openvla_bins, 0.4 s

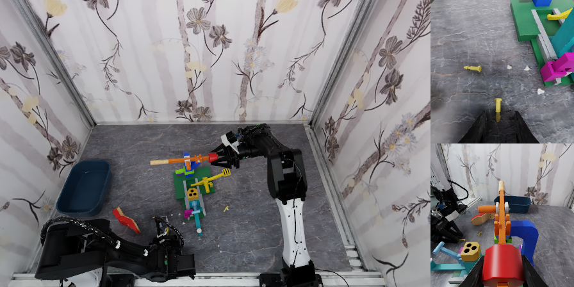R -7 56 888, -97 22 -7, -22 -75 63, 36. L -175 336 870, -10 -23 97, 99 -12 7, 28. Camera 903, 0 -64 -77

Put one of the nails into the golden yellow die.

128 128 128 128 128 128 0 127 128 129 128 128 128 79
